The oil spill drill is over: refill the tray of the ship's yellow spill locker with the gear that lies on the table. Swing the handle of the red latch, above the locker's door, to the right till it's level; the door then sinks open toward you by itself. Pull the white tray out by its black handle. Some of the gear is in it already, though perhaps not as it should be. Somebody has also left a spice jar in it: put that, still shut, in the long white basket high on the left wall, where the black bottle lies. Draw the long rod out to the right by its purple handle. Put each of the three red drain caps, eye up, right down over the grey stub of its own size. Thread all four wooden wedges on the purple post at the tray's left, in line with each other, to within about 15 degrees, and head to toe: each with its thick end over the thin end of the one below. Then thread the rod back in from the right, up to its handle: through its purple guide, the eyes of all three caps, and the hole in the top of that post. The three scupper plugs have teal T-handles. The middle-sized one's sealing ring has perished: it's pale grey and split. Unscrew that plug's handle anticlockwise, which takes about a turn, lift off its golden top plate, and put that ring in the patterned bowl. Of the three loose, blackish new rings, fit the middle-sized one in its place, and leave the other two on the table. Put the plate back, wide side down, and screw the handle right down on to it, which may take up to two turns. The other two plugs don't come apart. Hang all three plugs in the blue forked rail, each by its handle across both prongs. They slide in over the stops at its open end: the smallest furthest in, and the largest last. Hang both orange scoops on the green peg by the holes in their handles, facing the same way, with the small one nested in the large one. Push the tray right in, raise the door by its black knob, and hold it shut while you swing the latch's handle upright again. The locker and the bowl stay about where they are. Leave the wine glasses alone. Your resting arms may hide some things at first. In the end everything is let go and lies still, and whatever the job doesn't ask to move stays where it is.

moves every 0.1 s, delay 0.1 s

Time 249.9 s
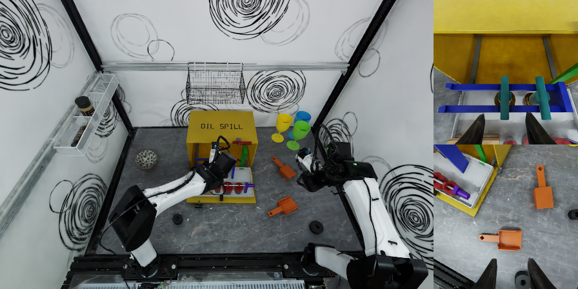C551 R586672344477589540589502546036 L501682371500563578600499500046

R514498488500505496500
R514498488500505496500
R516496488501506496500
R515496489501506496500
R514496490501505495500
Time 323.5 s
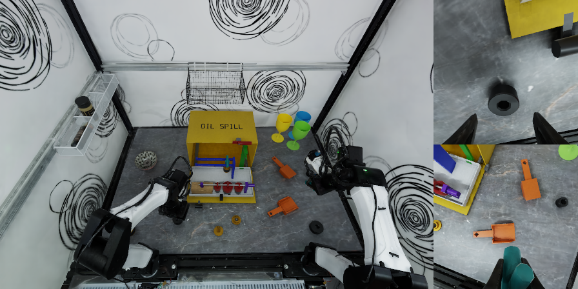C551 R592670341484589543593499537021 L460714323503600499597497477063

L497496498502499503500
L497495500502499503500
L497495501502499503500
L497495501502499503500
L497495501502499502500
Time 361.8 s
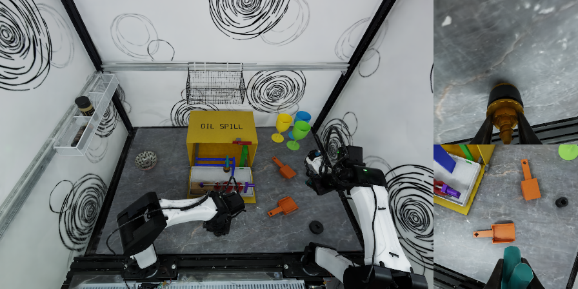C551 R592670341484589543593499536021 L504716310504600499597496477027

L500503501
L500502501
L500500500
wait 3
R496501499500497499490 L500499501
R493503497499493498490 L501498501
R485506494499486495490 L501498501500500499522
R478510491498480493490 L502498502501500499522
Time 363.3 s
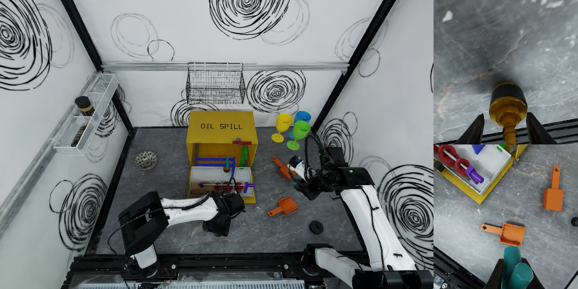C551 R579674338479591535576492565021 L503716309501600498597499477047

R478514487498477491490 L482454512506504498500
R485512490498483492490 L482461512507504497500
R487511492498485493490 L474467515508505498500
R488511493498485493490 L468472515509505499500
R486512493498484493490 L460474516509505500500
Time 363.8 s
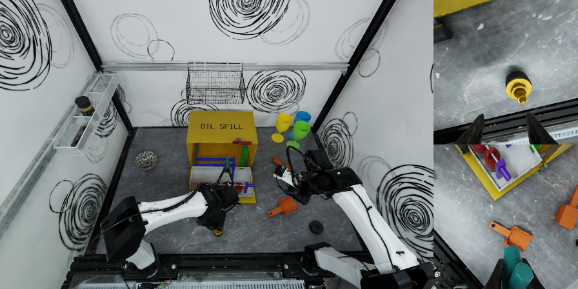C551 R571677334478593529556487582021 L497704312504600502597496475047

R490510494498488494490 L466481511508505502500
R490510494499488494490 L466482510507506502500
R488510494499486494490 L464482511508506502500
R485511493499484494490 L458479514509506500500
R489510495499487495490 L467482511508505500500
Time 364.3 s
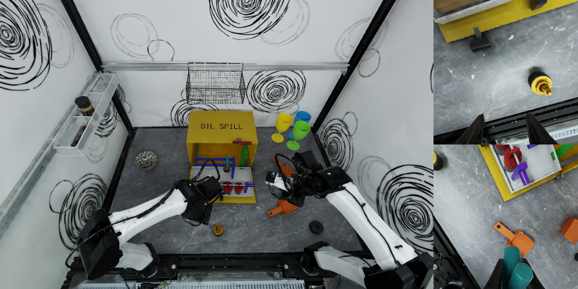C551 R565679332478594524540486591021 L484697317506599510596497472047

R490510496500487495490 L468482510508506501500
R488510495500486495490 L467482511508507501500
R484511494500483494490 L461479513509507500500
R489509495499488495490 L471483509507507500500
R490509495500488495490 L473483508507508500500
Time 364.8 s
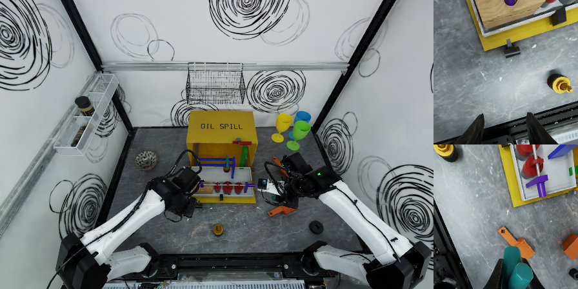C551 R559681330478595520522485596021 L471690323509598520596497471047

R489509495500486494490 L472483509507509499500
R484510494500483494490 L465478513509507497500
R489509496500487495490 L477480509508508498500
R489508497501487495490 L480479509508509498500
R486507496501485495490 L479477511509509497500
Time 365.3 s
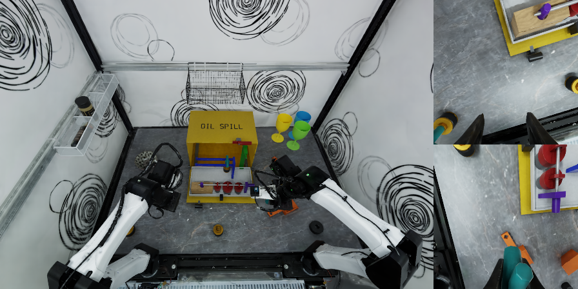C551 R553684328479597516506485599021 L458685327510596526595499469047

R484508494500483494490 L473472516511505496500
R481509494501480494490 L472468517513505496500
R478507494502478494490 L474467517513507497500
R482503497502482496490 L482473513511507498500
R481503497502481496490 L484475512510507498500
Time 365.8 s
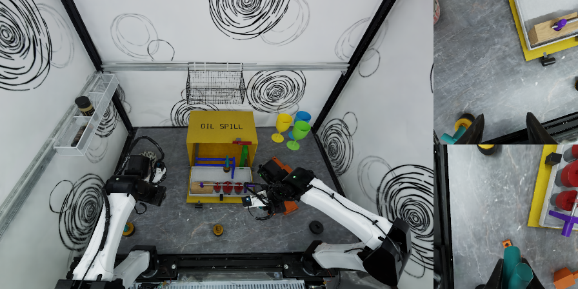C551 R546688324482598511482486597021 L444679331512593534596498471047

R479504497503479495490 L483477512509507498500
R474506493503474494490 L479476514510504498500
R473507493502473494490 L480476514510504499500
R474507493502473494490 L487479511509504499500
R474507494502473494490 L491481510507503499500
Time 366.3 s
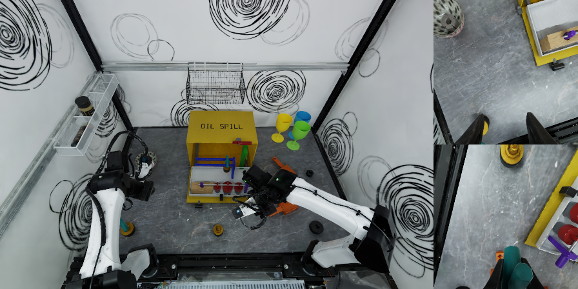C551 R537691321486599507455488589021 L435674335513591540596498471047

R474507493503472493490 L497484507506503499500
R474508493503472493490 L501486506506503500500
R475508492502472493490 L502488505505503500500
R476508492502472493490 L502488505505503500500
R476508492502472493490 L502488504505502500500
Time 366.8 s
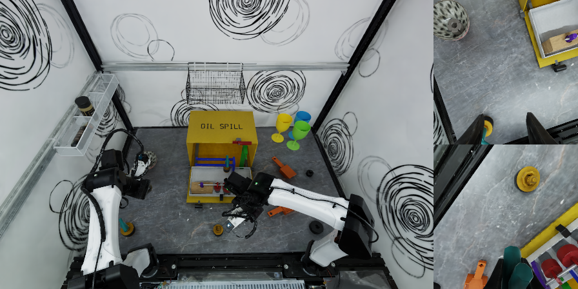C551 R525695318490599504428490568021 L433673336514590541595499470047

R477509491502472493490 L502488505505502500500
R478509491502472492490 L502489504505502500500
R479509491502472492490 L501492503504501500500
R481509492501474492490 L501495501
R484508491501476492490 L500497501
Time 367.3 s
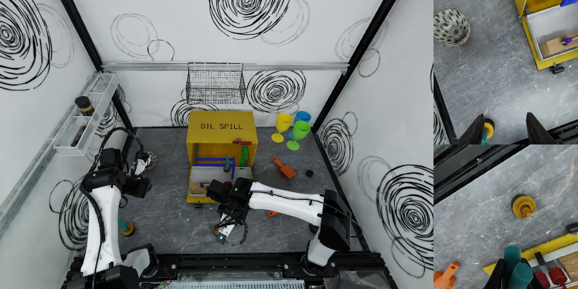C551 R513698315494600504409493541021 L433671337515589543595499468047

R488508492501478492490 L499497501
R490507492501480492490 L499498501
R492507493501482492490
R493507494501484492490
R499506495500489493490
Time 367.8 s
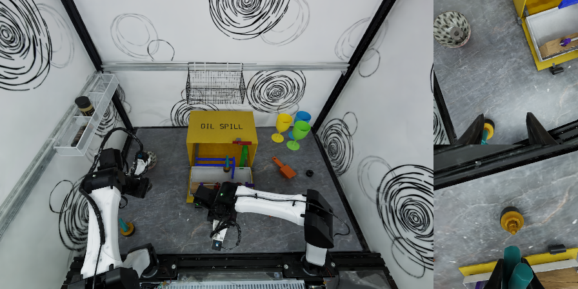C551 R505701312496600505402495518021 L434670337515588544595499468047

R501508496500492494490
R503509497500494495490
R501510497500495495490
R500511497501495496490
R500510497501496496490
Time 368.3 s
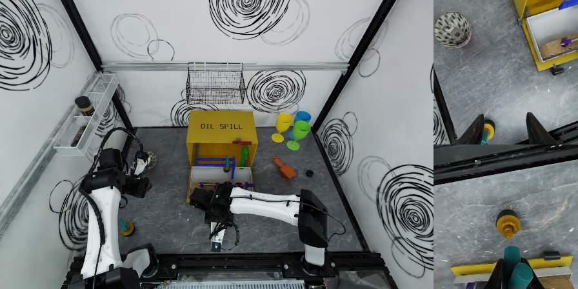C551 R503703312498600505401497511021 L433670337515588545595500468047

R503509497500497496490
R508511496499497494490
R509512496499497494490
R510511496499498494490
R510511496499498494490
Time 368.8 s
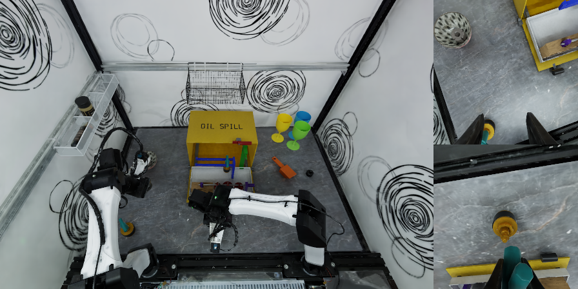C551 R502703312497600506401496510021 L433670337515588545595500468047

R510510496499498494490
R509509496499498494490
R509509496499498494490
R509508496499498494490
R508506497499498495490
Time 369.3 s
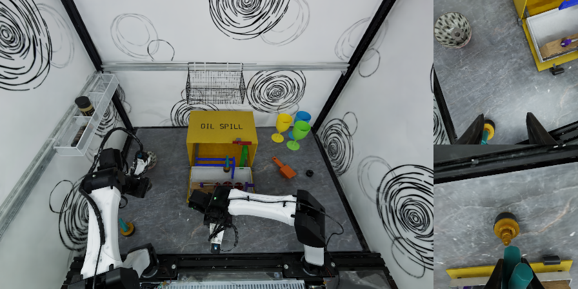C551 R503705312498600505400497510021 L433670337515588545595500468047

R506502497500499497490
R503500499
R502499499
hold
hold
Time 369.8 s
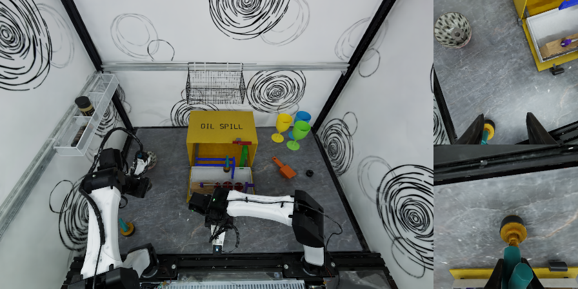C551 R505706311502600505400502508021 L433670337515588545595500468047

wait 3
R498497501
R496496501502500501490
R496496501
R496496501
R496496501
R496496502
R496496502
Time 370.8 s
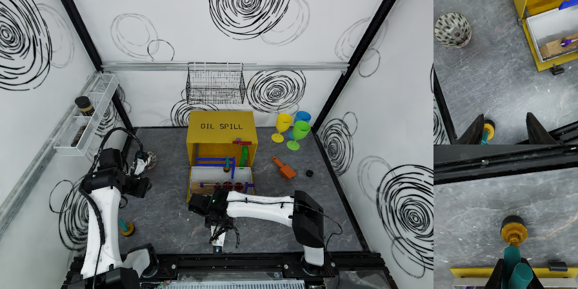C551 R505706311503600506400502507021 L433670337515588545595500468047

R496496502
R496496501
R496497501
R496497501
R497498501
R498498501
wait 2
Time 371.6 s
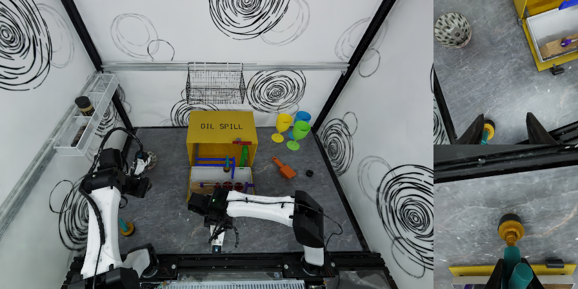C551 R504705311502600507400501507021 L433670337515588545595500468047

hold
R500501500
R500502500
R500504499
R500506499
R501507500
R501509501
R502510500
R503511499
R503511498
R502511498
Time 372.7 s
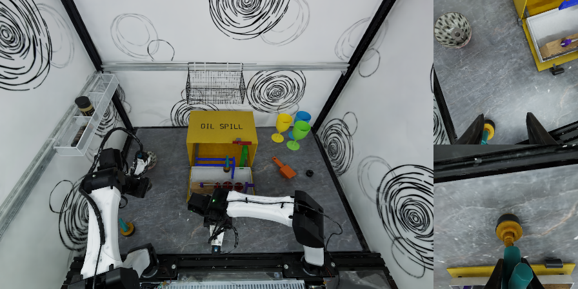C551 R503706311500600507400500508021 L433670337515588545595500468047

R503511500
R504512501
R504513499
R502513498
R503514498
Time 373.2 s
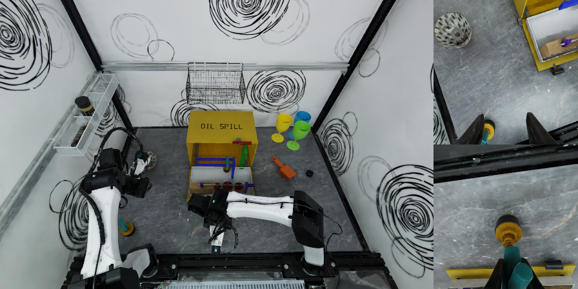C551 R503707311500600507400499508021 L433670337515588545595500468047

R504516499
R504515499
R502513499
R502512500
R502512500
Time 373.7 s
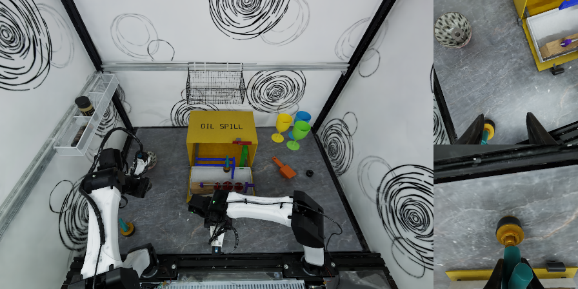C551 R504708311500600507400500508021 L433670337515588545595500468047

R502512500
R502512500
R502512500
R502512500
R503508499499500498490
R505504499499500497490
R503500499
R502496500
R502496500
R501497500
R503500500
R503501499
R502501500
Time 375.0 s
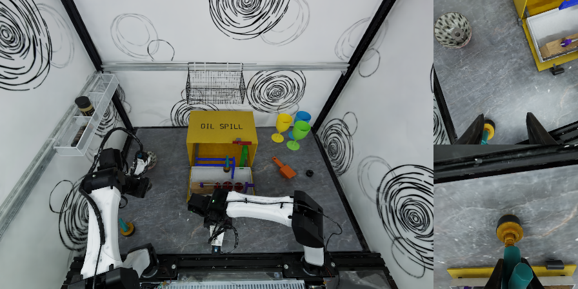C551 R503707311501600507400500508021 L433670337515588545595500468047

R502501500
R502501500
hold
hold
hold
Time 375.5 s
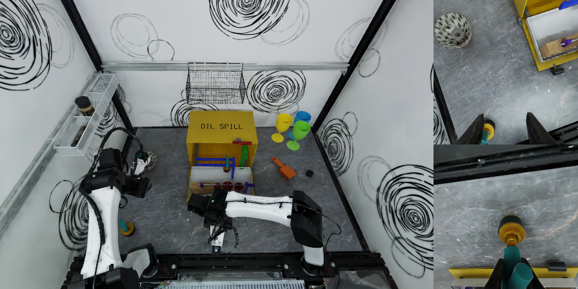C551 R504707311503600506400502508021 L433670337515588545595500468047

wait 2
R499501501500499501490
R499502501
R498504500500500502490
R498505499
R498507500
R501508500
R502509501
R503509501
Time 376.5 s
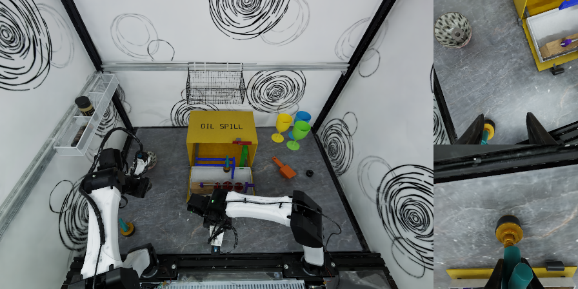C551 R503707311501600507400501508021 L433670337515588545595500468047

R501509499
R500509497
R500510498
R501512499
R501512500
R501512499
R502512498
R502512498
R502512499
R502512499
R502512498
R502512498
R503508498
R504504498499500499490
R503500498
R501496499
R501496499
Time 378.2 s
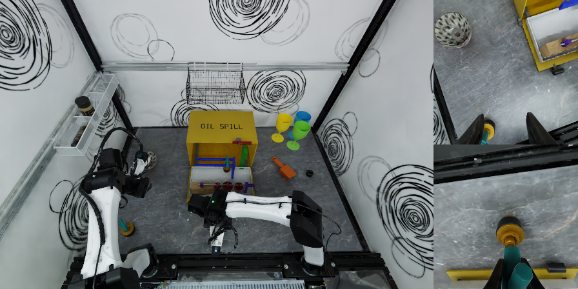C551 R504708311502600507400501508021 L433670337515588545595500468047

R501496499
R501499499
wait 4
R501501499
R500503498500500501490
R500504498
R501506499
R501506500
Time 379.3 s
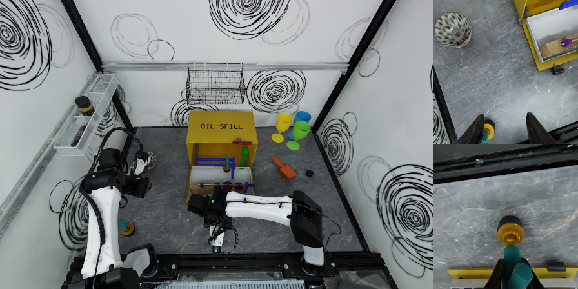C551 R504707311502600507400501508021 L433670337515588545595500468047

R501506501
R501506502
R500507500
R499507498
R499508499
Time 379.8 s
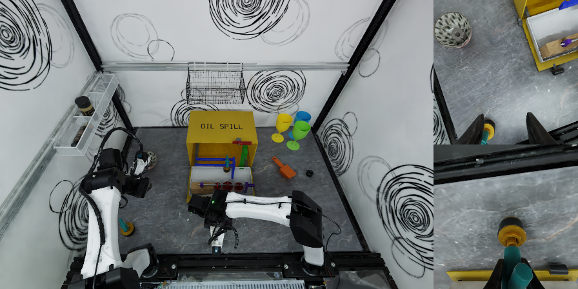C551 R504709311502600507400502508021 L433670337515588545595500468047

R500509500
R500509500
R500507500
R500505499
R500505499
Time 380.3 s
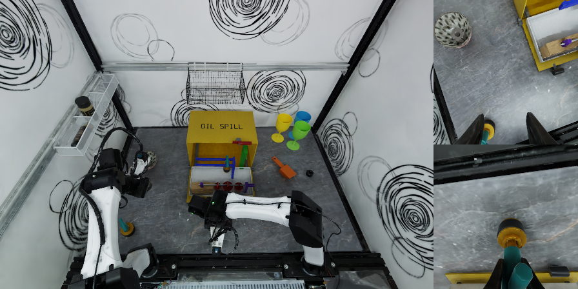C551 R504710311502600507400501508021 L433670337515588545595500468047

R500505499
R500505500
R500503500
hold
hold
hold
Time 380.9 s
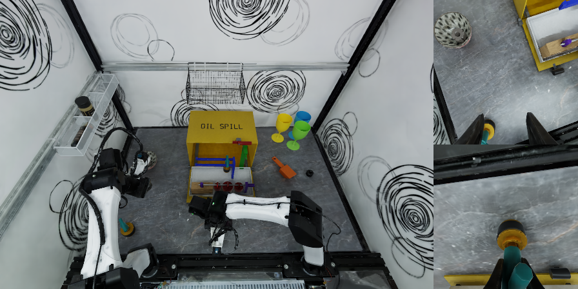C551 R504711311501600507400501508021 L433670337515588545595500468047

hold
R499499500
R499499500500500500514
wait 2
R500499500500500500490
R500499500500500500490
